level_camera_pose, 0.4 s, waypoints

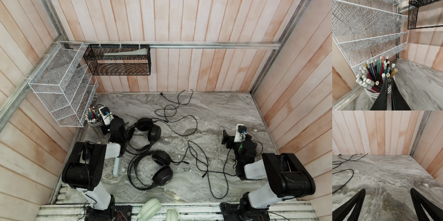R 367 791 477, 6 21 98, 100 -3 -5, 94. L -331 720 526, -70 7 71, 71 8 70, 7. Camera 889, 0 79 62, 100 0 0
R592698369506521598600497495094 L417680381430507571571508570007

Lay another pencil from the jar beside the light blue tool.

L429643373430506571571508570002
